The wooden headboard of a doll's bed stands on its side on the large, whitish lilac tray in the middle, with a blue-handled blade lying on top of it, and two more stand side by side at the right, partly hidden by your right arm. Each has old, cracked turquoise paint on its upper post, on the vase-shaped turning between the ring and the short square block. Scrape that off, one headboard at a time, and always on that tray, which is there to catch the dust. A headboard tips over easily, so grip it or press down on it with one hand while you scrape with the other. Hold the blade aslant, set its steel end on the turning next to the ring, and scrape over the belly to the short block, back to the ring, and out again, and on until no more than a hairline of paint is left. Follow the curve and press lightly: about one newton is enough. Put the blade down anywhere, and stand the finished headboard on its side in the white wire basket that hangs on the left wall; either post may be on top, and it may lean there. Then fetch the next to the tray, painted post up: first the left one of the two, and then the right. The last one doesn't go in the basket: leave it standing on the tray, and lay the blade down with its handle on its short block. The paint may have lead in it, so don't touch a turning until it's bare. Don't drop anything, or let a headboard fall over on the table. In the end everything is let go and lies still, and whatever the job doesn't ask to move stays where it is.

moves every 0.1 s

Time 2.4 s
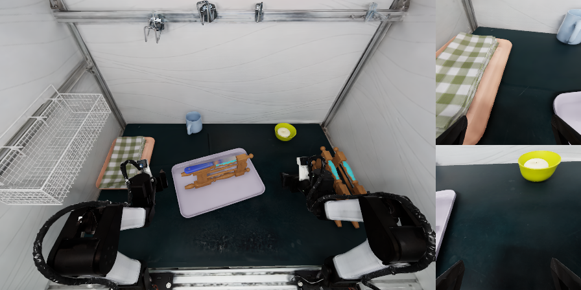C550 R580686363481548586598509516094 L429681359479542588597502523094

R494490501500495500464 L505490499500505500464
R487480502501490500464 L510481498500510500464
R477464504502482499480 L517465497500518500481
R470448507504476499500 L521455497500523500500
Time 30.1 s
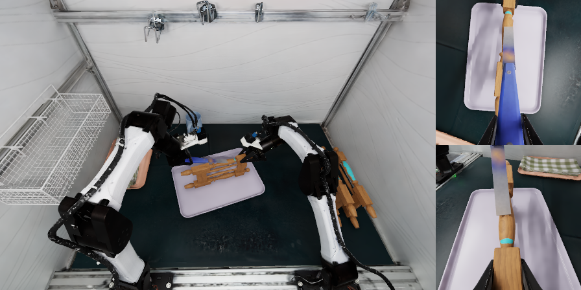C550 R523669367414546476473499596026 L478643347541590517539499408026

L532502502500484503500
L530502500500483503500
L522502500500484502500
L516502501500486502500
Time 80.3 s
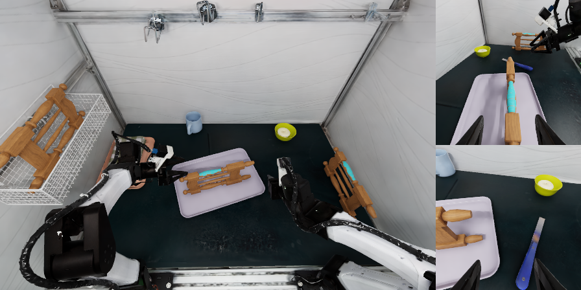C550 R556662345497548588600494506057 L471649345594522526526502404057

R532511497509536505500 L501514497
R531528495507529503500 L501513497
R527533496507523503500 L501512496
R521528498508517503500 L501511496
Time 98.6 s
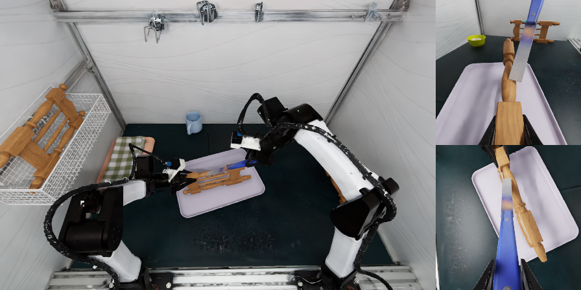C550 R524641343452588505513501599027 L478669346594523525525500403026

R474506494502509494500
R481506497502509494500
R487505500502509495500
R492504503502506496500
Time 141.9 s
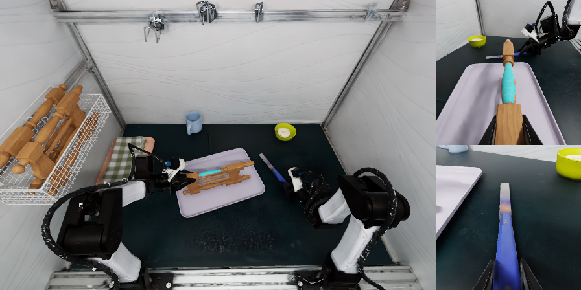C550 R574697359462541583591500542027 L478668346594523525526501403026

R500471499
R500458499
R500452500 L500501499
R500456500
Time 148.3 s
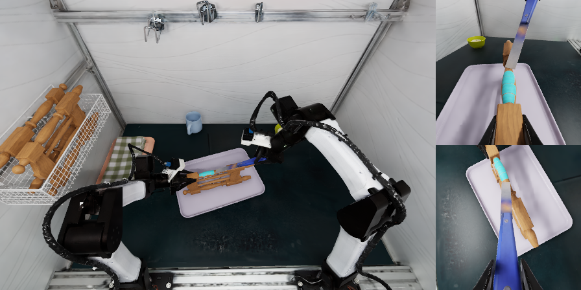C550 R532641346451587508516501599027 L478668345594522525525501403026

R479501499502502499500
R478501499502504499500
R476502498502504499500
R476503497503506497500
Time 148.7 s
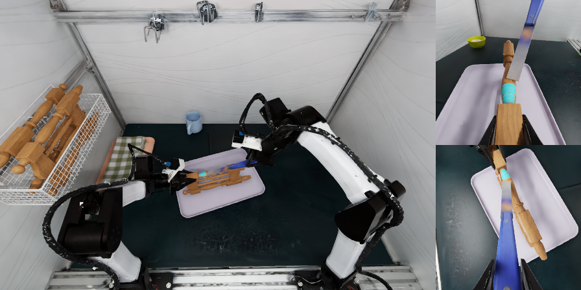C550 R525640343450587507517501598027 L478668345594522525525501403026

R477503497503507496500
R478504496503508496500
R480504495502508495500
R486504497502507496500
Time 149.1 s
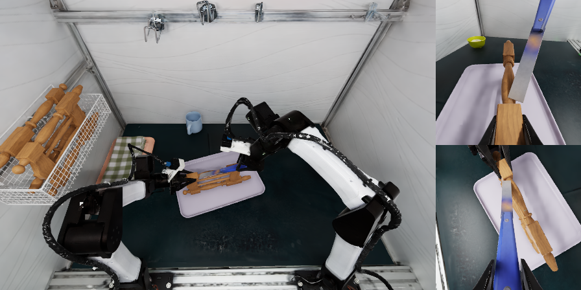C550 R517641339453588509521501598027 L478668345594522525525501403026

R490504499502505496500
R499504504503501498500
R504504506503498499500
R515505512503496500500
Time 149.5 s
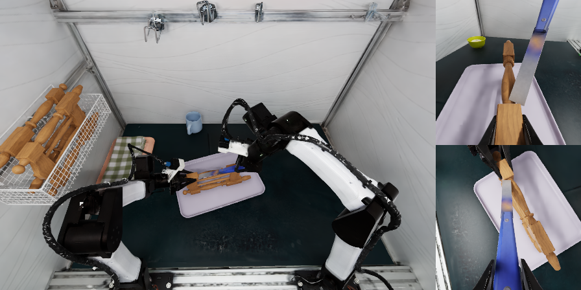C550 R516640338454588510522501597027 L478668345594522525525501403026

R525505516503493500500
R534506518502493500500
R538506516501493499500
R536508510501494498500
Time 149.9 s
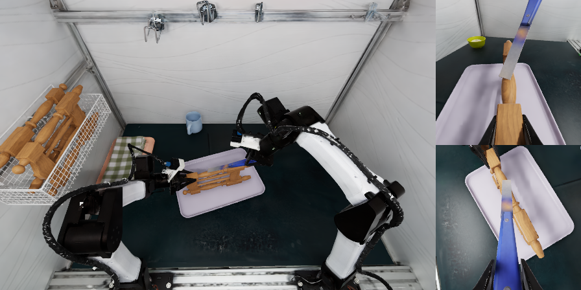C550 R527640345453588511521499598027 L478668345594522525525501403026

R534508507500494497500
R532508505500495496500
R530508503499496496500
R525507502499497497500
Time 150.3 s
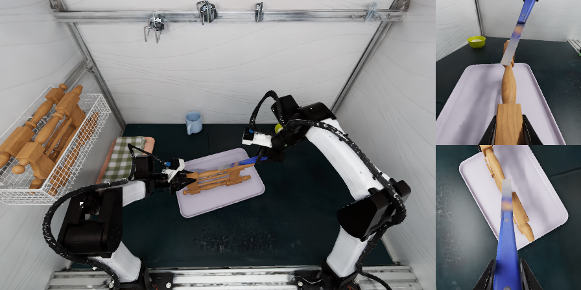C550 R536641348455588510519498598027 L478668345594522525525501403026

R520506501499497497500
R513506500500498498500
R509506500
R502506498
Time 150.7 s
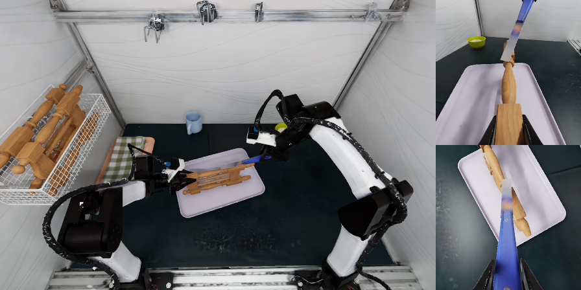C550 R539641349454588510518498598027 L478668345594522525525501403026

R495506496499500498500
R486505494
R479505492
R473504492500502498500
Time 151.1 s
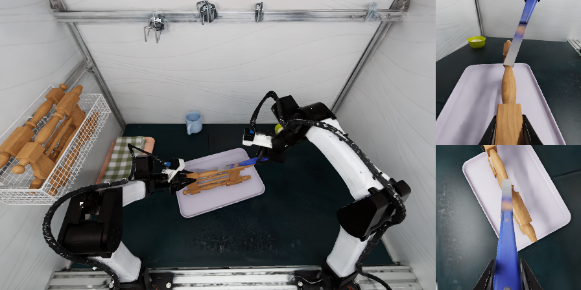C550 R534641346454588508517500598027 L478668345594522525525501403026

R472503494501504499500
R472503495502506498500
R472504494502507497500
R472505491501509496500
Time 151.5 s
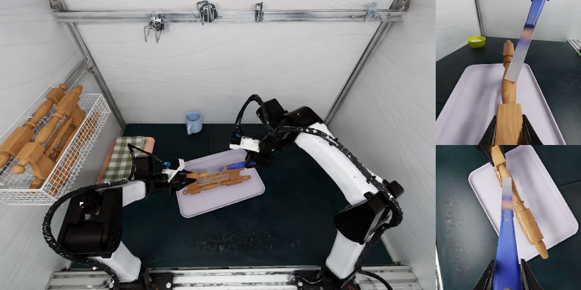C550 R524641342454589509519500598027 L478668345594522525525501403026

R474505490501510495500
R480506492501510495500
R485505495502509495500
R491505499502506497500
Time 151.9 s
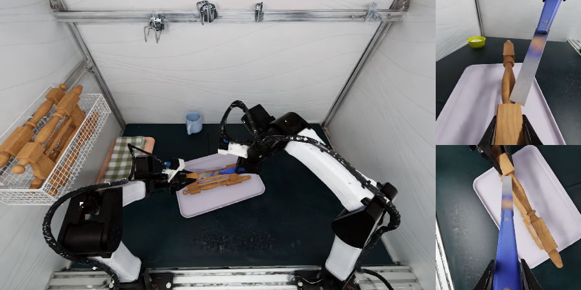C550 R517641337458590510525501597027 L478668345594522525525501403026

R493504500503502498500
R502500509504498502500
R510497517504495505500
R521494518505496510500
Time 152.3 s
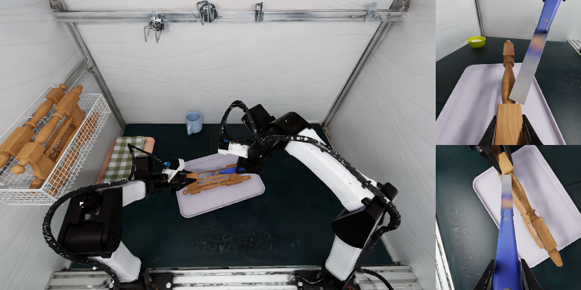C550 R518641338457590510525501597027 L478668345594522525525501403026

R527492514505496513500
R527490507505497514500
R516483501507496511500
R511481498508497511500
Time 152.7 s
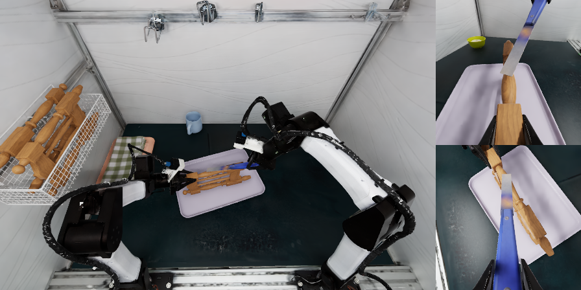C550 R527642342449585510526505596027 L478668345594522525525501403026

R509484497507498511500
R511488495506499510500
R512487498506500509500
R510487499507500508500
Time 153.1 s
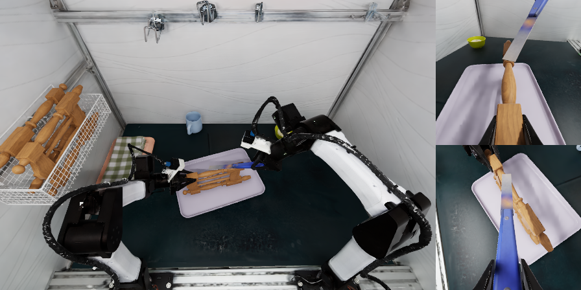C550 R530640341443581511527506596027 L478668345594522525525501403026

R508488498506499507500
R507490497506499507500
R508490498506500507500
R507490498506500506500
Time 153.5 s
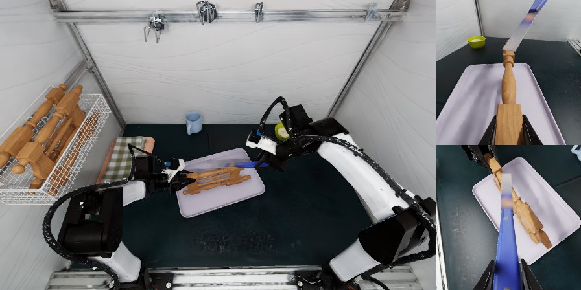C550 R533640341440579513529507595027 L478668345594522525525501403026

R504489498506499505500
R501490499506498504500
R501492498505498503500
R501493498505498502500
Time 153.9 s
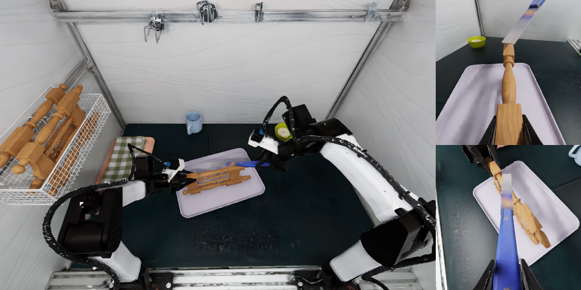C550 R533639341438577513529507596027 L478668345594522525525501403026

R501494498505499502500
R501494499505499502500
R501495500503499501500
R500497501
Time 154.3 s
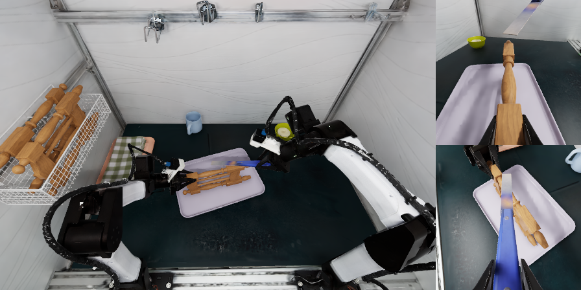C550 R534637340436576516528503596027 L478668345594522525525501403026

hold
hold
hold
L500500499500500500532
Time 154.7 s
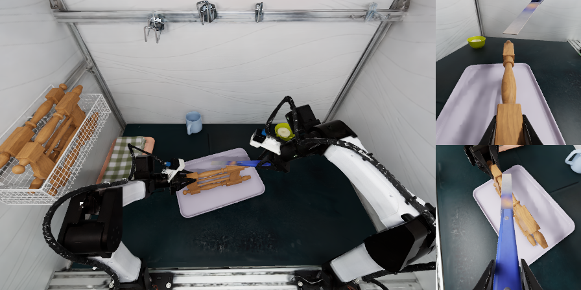C550 R534637340436575516528503596027 L478669345594523525526499403032

L500500500500500500532
L501495500502501499519
L501483506508501498500
L501481506509501498500
